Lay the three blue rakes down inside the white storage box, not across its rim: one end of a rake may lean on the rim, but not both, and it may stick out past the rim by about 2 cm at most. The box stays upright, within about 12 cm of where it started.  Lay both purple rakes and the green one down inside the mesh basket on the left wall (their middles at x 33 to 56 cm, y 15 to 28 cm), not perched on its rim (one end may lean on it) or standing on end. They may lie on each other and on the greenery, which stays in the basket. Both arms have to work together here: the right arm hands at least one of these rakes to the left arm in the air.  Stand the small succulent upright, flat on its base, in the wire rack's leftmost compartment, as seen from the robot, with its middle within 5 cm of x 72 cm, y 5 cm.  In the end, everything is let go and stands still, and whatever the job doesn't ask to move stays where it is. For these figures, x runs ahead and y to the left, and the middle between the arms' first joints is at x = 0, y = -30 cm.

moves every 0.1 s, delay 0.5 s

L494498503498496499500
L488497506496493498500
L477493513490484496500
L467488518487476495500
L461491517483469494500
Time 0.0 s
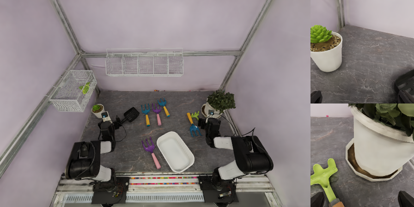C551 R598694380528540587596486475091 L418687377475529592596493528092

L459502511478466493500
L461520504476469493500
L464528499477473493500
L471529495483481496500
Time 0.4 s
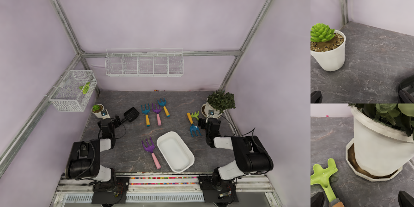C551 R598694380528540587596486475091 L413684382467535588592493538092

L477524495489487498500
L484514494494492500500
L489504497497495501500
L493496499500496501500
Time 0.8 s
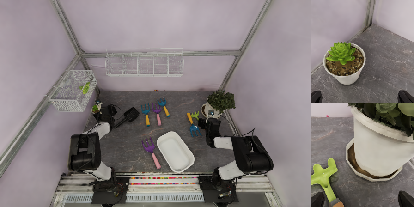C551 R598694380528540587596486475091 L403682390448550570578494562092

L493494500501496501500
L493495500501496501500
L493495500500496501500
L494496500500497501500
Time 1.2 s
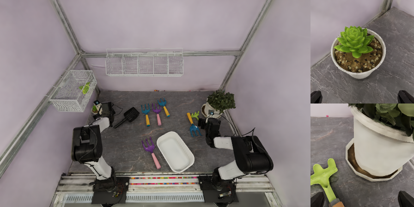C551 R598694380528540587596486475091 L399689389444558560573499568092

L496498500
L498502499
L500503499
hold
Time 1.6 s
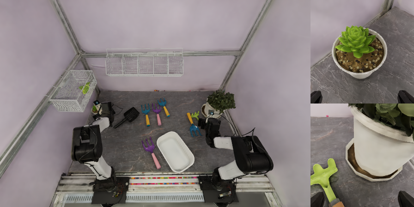C551 R598694380528540587596486475091 L398688389443557559572499570092

hold
hold
hold
L496503505
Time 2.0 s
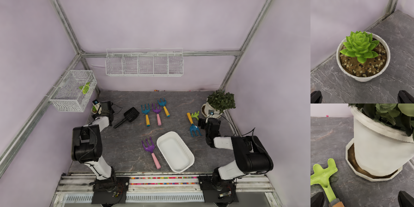C551 R598694380528540587596486475091 L397688389442557558570500571092

L491507509
L485512515
L482515520
L485512521502503500500
L489508521503504500500
L493504518503504500500
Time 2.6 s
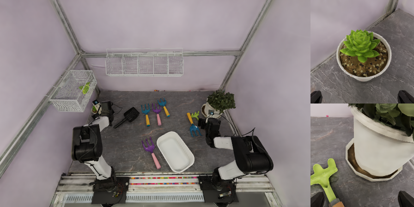C551 R598694380528540587596486475091 L396689390441558557570500572092

L494502518504504500500
L497501513503504500500
L499500509502504500500
L501498506502503500500
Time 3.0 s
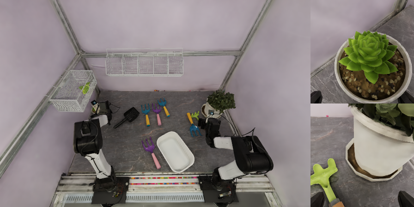C551 R598694380528540587596486475091 L389696393440559554568502573092

L502498505502503500500
L502498505502503500500
L502498505502503500500
L502499504
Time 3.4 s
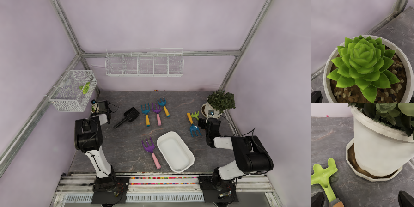C551 R598694380528540587596486475091 L388697396440558556569501573092

L501500503
hold
hold
hold
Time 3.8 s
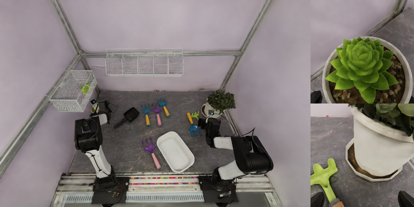C551 R598694380528540587596486475091 L388696397441557557569500572092

hold
hold
hold
L497501501
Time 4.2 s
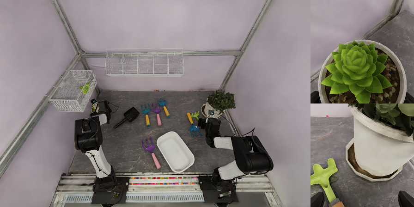C551 R598694380528540587596486475091 L388696398442557558571499571092

L495501504
L495500504
L497497504
L500496503
L500496503
L500496502
L500497502
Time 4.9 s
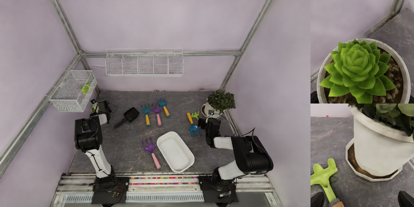C551 R598694380528540587596486475091 L387697398442557558570500571092

L501498501
hold
hold
hold
hold
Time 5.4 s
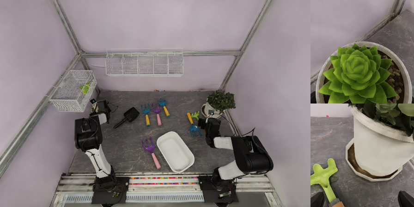C551 R598694380528540587596486475091 L387697399442557558570500571092

L501500500500500500494
L501499500500500500494
L500499500500500500491
L500500500500500500494
L500499499500500500492
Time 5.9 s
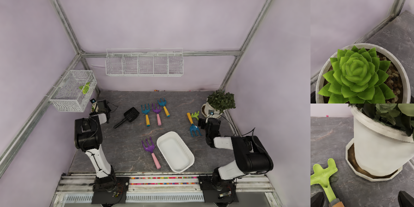C551 R598694380528540587596486475091 L386696399442557558570499571092

L500499500500500500492
L500499499500500500460
L500500499500500500460
R493499499497498501500 L502491499500500500460
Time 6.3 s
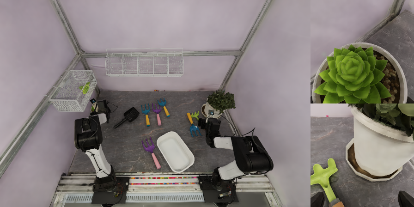C551 R598694380528540587596486475091 L387696399442557558571499571083

R485498498494495502500 L503481499
R472495496486489505500 L520471497500502500490
R460488497481484508500 L535461494502504501490
R451488497475479511479 L552451495505508502490
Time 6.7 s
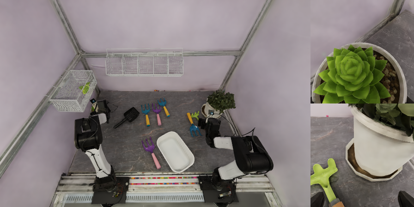C551 R598694380528540587596486475091 L387696399442557558571499571082

R447499491468476512479 L560447494509510503490
R450516485467478510479 L551442492509511503490
R454524482469481509489 L541439491508512503490
R465531484477487506494 L528430493508513503490
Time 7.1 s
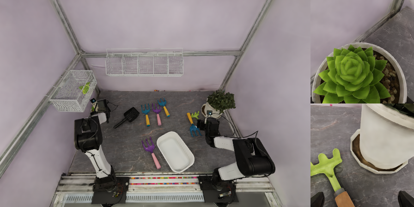C551 R592694379521550584598486484091 L391694398444561557573502569082

R476528490485492504500 L522422496508516503490
R486514495493496503500 L520414501509519503490
R491503500498499502500 L521409504510521503490
R494496502 L521411505510523503490
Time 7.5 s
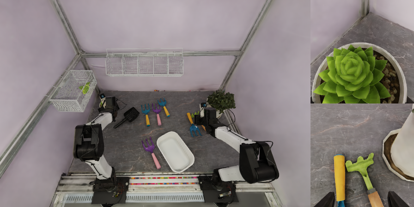C551 R577691381498570571600495508060 L412678398454556569583499555082

R495495503 L521414506509523503490
R496495503 L519418513508523503490
R496495503 L518420519507522502490
R497495503 L517427531507521502490
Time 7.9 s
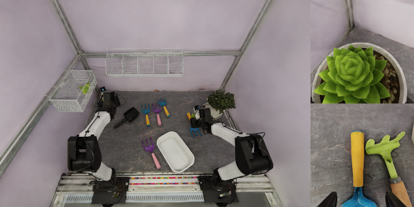C551 R573700378493579561599498514060 L418657397465551579591498541082

R497495503 L516441540504520502490
R499497502 L514462539501517502490
L512473534500515502490
L508483521500511501490
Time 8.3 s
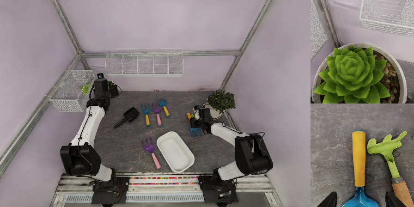C551 R572700378492579561599499514060 L423629401482543588598498521082

L505485513501507500490
L503488505502505500490
L502488502504503500490
L501489502505502500490
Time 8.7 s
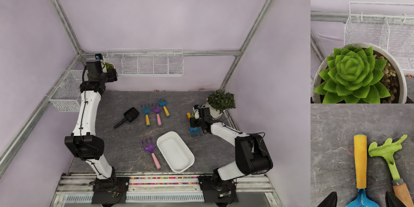C551 R572699379492578562599499514060 L427613415495540592600499505082

L500488503505502500490
L500488503505501500490
L500487503505501500490
L499487503506501500490
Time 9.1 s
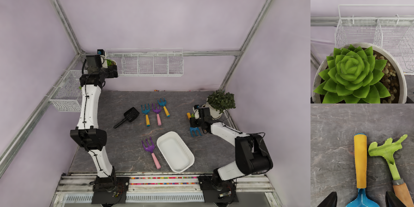C551 R571699379492578561599499514060 L428613417500543590600499500082

L499487503505501500490
L499489503505501500490
L500492502503500500490
L501495501
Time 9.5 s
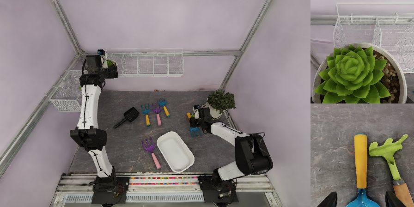C551 R571699379492578561599499514060 L428613417501543590600499500082

L501498500
hold
hold
hold
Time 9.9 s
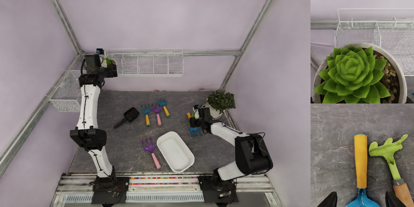C551 R571699379492578561599500514060 L428610418502539592600499499082

R499510505500499500500 L499502511502500500490
R498520510 L497503521504500500490
R497530515500498500500 L495504537508500500490
R497533517 L494506546511500500490
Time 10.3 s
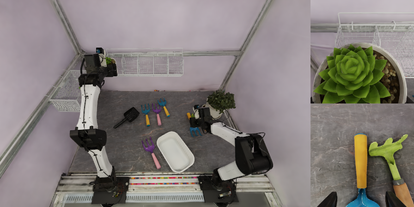C551 R571699379492578561599500514060 L428609418501538592600499499082

R497527516503498500500 L493511549510500500490
R498520515504498500500 L493514547509500500490
R499510511505498500500 L494517539508500500490
R500504507504499500500 L495522532506500500490
R501501503503499500500 L496521523503500500490
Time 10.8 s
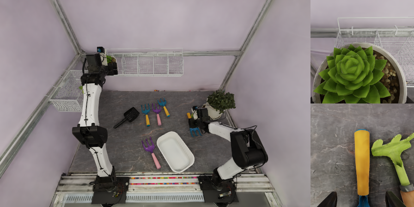C551 R570708381491581558599500515060 L427611427501533594600499499082

R502502500 L496522519
R502503499 L497526515497500499490
R503504498 L497529513495500499490
R503504498 L498529511494500499490
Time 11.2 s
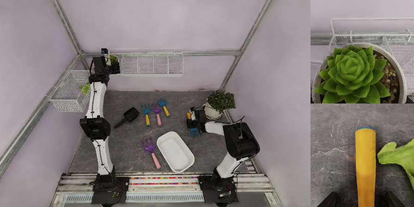C551 R569712385490579560599500517060 L426619441501528596600500499082

R502503498 L498526508494500500490
R501502499 L498517503496500500490
L498509500497500500490
L499505498
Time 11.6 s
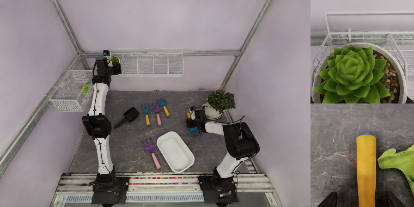C551 R569712385489578561599500517060 L425625446501527596600500499082

L499505498
L499505498
L499505498
L499505498
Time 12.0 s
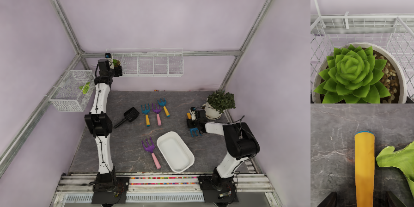C551 R570712385490578562598500517060 L425631448501530595600499499082

L499505499
L499505499
L499504499
L499503499
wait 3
R500500500500500500460 L500501500499500499514
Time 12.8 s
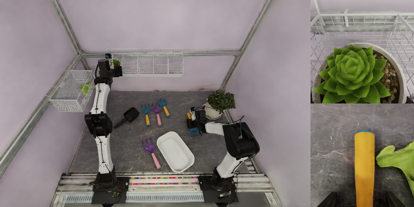C551 R570712385490578561598500517060 L425632448501532595600499499082

R500500500500500500460 L500501499499500499505
R500500500500500500460
R499500500500500500479
R500500500500500500481
R500500500500500500481
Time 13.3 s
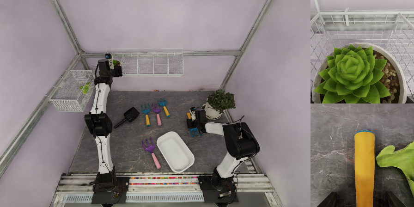C551 R570712385490578561598500517041 L425632448502532595600499499082

R500500500500500500481
R494493503 L500497491
R489486505 L500494484
R489465506 L500487468
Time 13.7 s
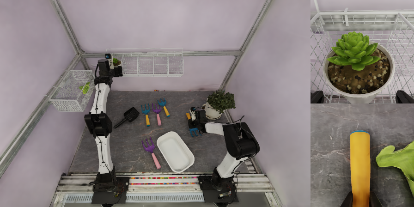C551 R570712385490578561598500517019 L425632448502532595600499498087

R490445506 L500473456
R485431493500497500490 L501464446503499500500
R479426479500494499490 L503460443504499500500
R467441454496489498490 L514474442500499500500
R459458437493486496490 L524493443494498500500
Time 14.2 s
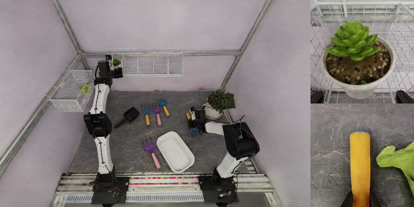C551 R568712385489580559598500518019 L425635444502536593600499498087

R456473426490483495490 L540521453487498499492
R458479424490483494490 L552543462482497499492
R460481424490484494490 L558562473478496499490
R462481425491485494490 L554570478475494499494
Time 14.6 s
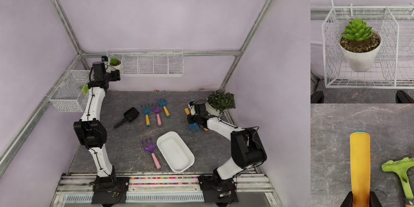C551 R561692382485579560597500525019 L426624425502535594600499499087

R463480430492487495490 L549569480474492500492
R465477435494490496490 L547570482474490500494
R470482445496494497490 L548575483472490501491
R475487452498497498490 L548573482473490501494
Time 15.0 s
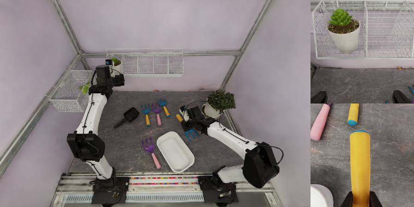C551 R543686359476585547588499547019 L442629412504546589600497497077

R487496469 L548568480474490501494
R493501482501504500490 L548565478475491501500
R499500495502505501490 L548564478476491501500
R502499500502505500490 L548565477476491502500
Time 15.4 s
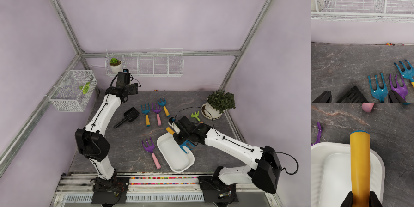C551 R528683336472590534577500564019 L462647406503566575600495500066

R501496501502503501490 L547568477477492503500
R500494502503502501490 L545569477478493503500
R499494502503502501490 L536567478481494503500
R500495502503502501490 L528562481483494503500
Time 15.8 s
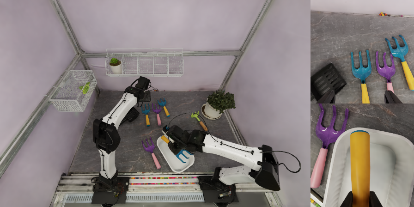C551 R523684327473591531576500565019 L481665402502582558600494505061

R499495501 L515549486488495503500
R500495501 L507538492492497503500
R500495501 L501526493495498503500
R500496501 L500519493496499503500
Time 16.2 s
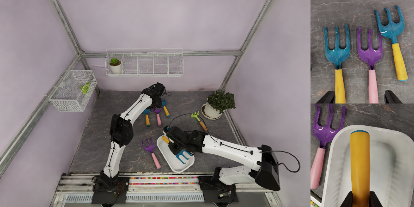C551 R524685327474591532577500564019 L498684398500591542599495510061

R500496500 L499519493496499503500
R500497500 L498519492495500503500
L497519492495500504500
L498518492495500504500
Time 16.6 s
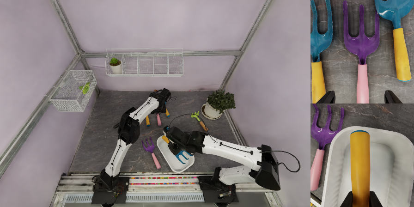C551 R524684328474591534578499563019 L503693396499594535599496513061

L498517493496500504500
L498514493496500503500
L498509495497500503500
L499502498
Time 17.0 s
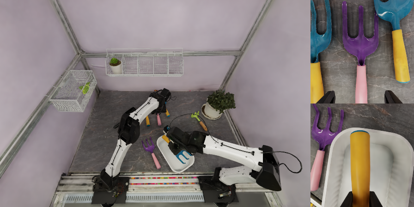C551 R524684328474590534578499563019 L503694396499594535599496514061

hold
L500496501
L501494503
L501494503
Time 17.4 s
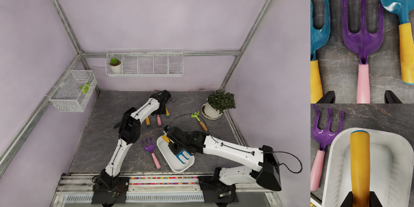C551 R524684328473590534578499563019 L502698395497595532599499514061

L500495503
L500497502
L499499501
hold
